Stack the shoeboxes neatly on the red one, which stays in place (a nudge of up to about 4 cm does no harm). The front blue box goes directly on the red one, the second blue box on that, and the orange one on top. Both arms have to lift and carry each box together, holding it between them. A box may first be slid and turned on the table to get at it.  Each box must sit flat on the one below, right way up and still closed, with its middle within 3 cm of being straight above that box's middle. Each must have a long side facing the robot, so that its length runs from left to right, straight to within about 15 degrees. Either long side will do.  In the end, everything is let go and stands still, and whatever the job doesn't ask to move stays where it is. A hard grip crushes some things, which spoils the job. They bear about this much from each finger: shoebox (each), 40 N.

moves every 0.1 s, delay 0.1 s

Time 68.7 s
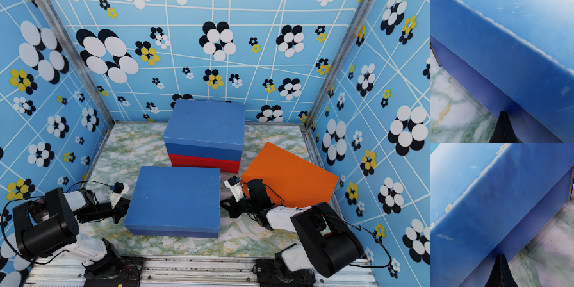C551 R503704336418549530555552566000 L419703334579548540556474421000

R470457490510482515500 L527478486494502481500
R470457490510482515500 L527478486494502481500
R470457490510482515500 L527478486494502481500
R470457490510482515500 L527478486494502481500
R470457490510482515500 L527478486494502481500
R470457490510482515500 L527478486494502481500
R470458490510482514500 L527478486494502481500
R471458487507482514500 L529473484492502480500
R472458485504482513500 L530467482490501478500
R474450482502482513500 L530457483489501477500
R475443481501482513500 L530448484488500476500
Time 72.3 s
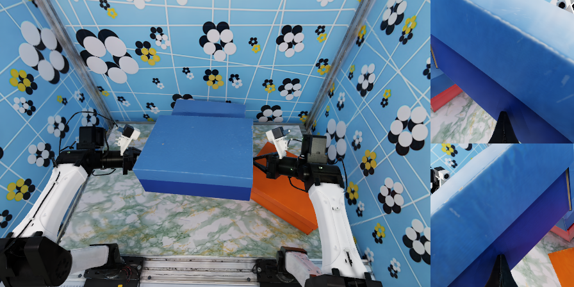C551 R529639348417535543556556561000 L445646354589536528542461418000

R475482516500483513500 L532458511513519485500
R473483518499482513500 L534457513513520484500
R473483511500483512500 L534455508514520485500
R472486514499483512500 L536457509513521485500
R471487516498483511500 L538457510512521484500
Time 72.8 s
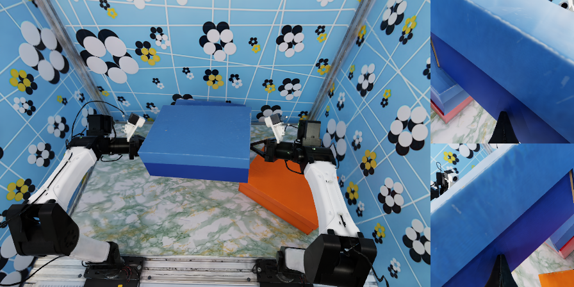C551 R529639360415532541552557563000 L446647367589535529543459419000

R471486513498483510500 L539455505513521484500
R471490516497484510500 L540458507513521485500
R472493517497485509500 L541457508512521485500
R471494515496485509500 L541455507513521486500
R471496520495486508500 L541457509513521486500
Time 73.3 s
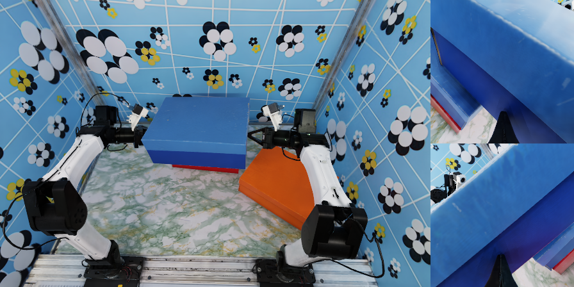C551 R529638373412528539548558566000 L446649382589534530543458420000

R472499522494486508500 L542457511512520486500
R472498518494487507500 L542457507512520486500
R472502520493488507500 L543458509512520485500
R471504521492488507500 L543458511512520486500
R471504518492488507500 L543458508512520486500
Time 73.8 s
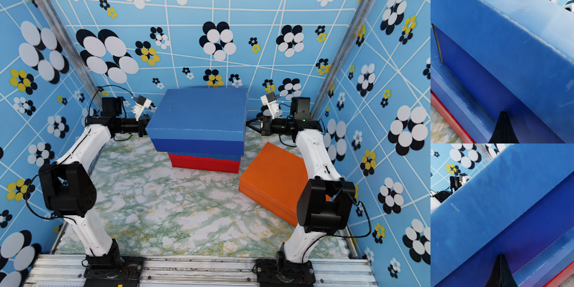C551 R529638388410525536543560567000 L446649398590531531543455421000

R471506520492488506500 L544459508512520487500
R472508519491489506500 L544459505512520487500
R471507519491490506500 L545458506512520488500
R472509508491490505500 L544460495512520489500
R472510505491491504500 L544459491513519489500
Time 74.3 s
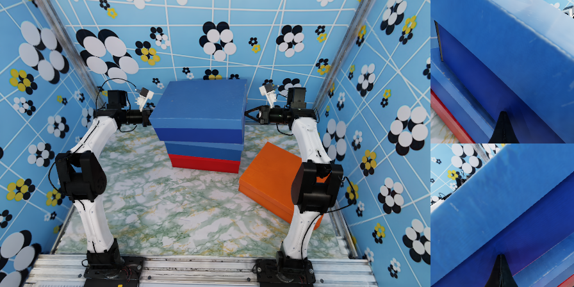C551 R529638401408522533539561569000 L446650411591528532542454422000

R472508504492491504500 L544459487512519490500
R472509506492491504500 L544459490513519490500
R472512505492491503500 L545460490514519490500
R472513503491492503500 L544462486513519491500
R472513499491492502500 L544460483514519491500
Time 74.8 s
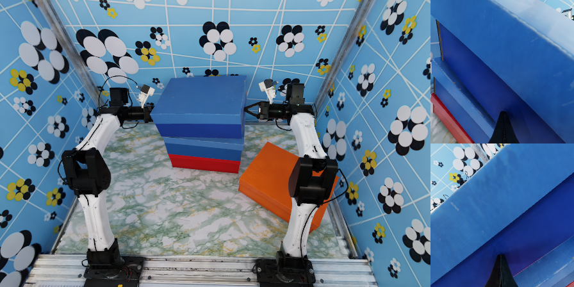C551 R529637405407520532537561570000 L446651415591526532541452422000

R472513498492493502500 L544459482514520491500
R472512500493493502500 L544460481515520492500
R472513502494493502500 L544461483515519492500
R472513503495493502500 L544462481515519492500
R472513501495493501500 L544462479515519492500
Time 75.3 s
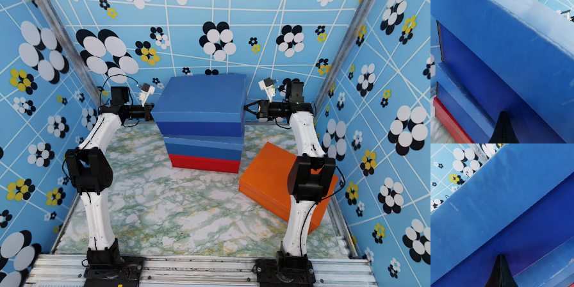C551 R529637407407520531537562570000 L446651418591525532540453422000

R472513498494493501500 L544461478515519492500
R472512497494493501500 L544461478514519493500
R472513495493493501500 L544461477514519493500
R472514495493493501500 L544461477514519493500
R472515495493493501500 L544462476514519493500
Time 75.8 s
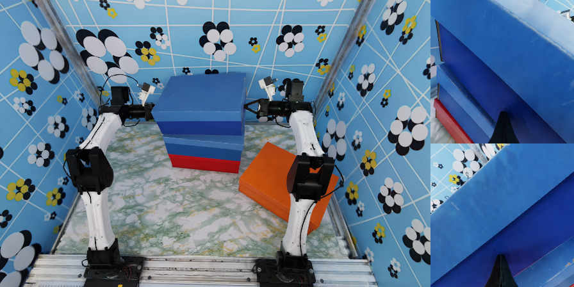C551 R529637409407519532537561570000 L446650418591525532540453422000

R472515495493493501500 L544462476514519493500
R472515495493493501500 L544462476514519493500
R472517496495492501500 L543461478515518493500
R472518496496492501500 L543461479516517493500
R473525498496492501500 L541462480517516494500
R474530499496492501500 L540464479517515494500
R476536501495493500500 L538467479516515495500
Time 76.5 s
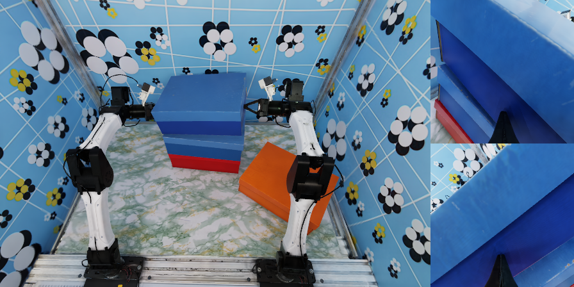C551 R529637409407519531536559572000 L446651419591524532540453421000

R478541503493494500500 L537468479516514495500
R479542503491496500500 L535475480513513496500
R480542503490497499500 L533481481512512497500
R481538502490497499500 L531486482509511497500
R483533502490498499500 L528491484507509498500
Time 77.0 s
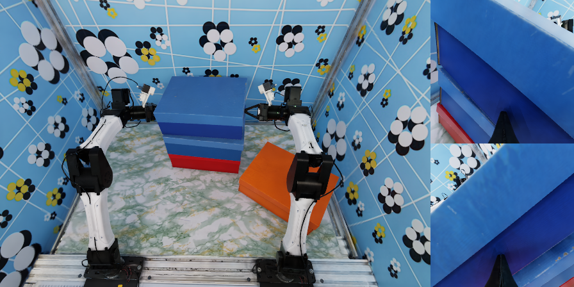C551 R530645410407520531536561571000 L446652419592522533540458418000

R486531501490499498500 L523495486505508498500
R491531501490500497500 L519497488503506499500
R498528501490501497500 L511495490502505500500
R507526500489501497500 L503492492503504500500
R506524501490501498500 L504490492504504500500
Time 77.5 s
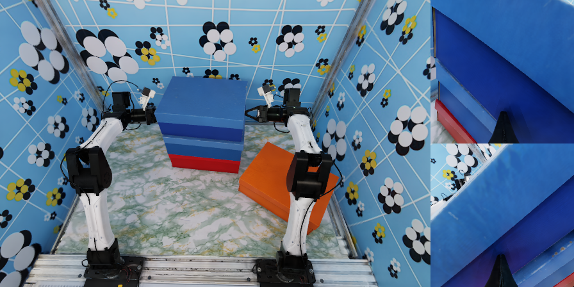C551 R530648410407522530537563569000 L446655418592522532539456419000

R511519503491502498500 L498487496505503500500
R517516504492503498500 L493484499506502500500
R520515505492504498500 L489482502507501500500
R521516505492504498500 L487482504508500500500
R521519505491505498500 L486485506508499500500
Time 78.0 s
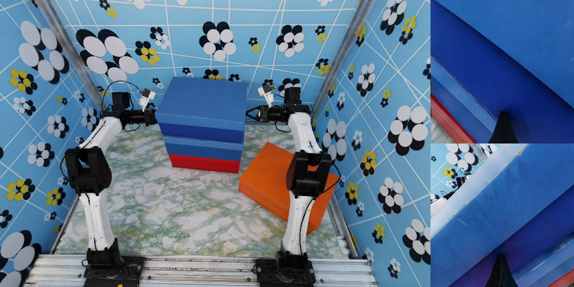C551 R531646409407522529536562569000 L446654415593522528536454419000

R521520507492505498500 L485488509508498501500
R519520508492505498500 L486487511509497501500
R518519510493505498500 L488486512509497501500
R519518511493506498500 L488486512509497501500
R517518509492505498500 L489486512509497501500
